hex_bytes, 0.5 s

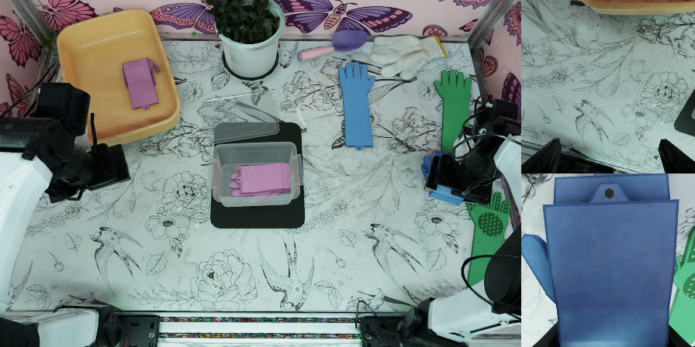R 401 790 281, 0 100 0, 95 0 -33, 69. L -299 690 265, -5 99 15, 94 0 34, 91. Camera 864, 1 93 38, 100 -1 0

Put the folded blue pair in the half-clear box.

7A15195F38258F0426724800800800800800800000
